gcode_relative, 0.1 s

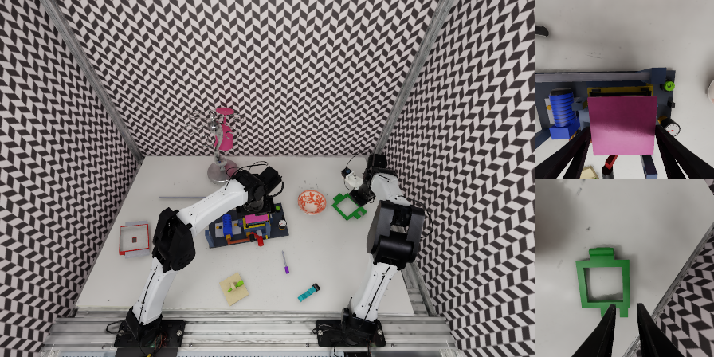R 447 -417 75, 34 -5 -94, 53 -82 23, 29. L 372 -11 99, 26 2 -96, 16 -99 2, 82. Camera -107 -60 880, 63 0 -77, 0 -100 -1

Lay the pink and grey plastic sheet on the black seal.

T1 G91 G1 X0.0 Y0.0 Z0.0 A0.0 B0.0 C0.0 S28.8
T2 G91 G1 X0.0 Y0.0 Z0.0 A0.0 B0.0 C0.0 S74.5
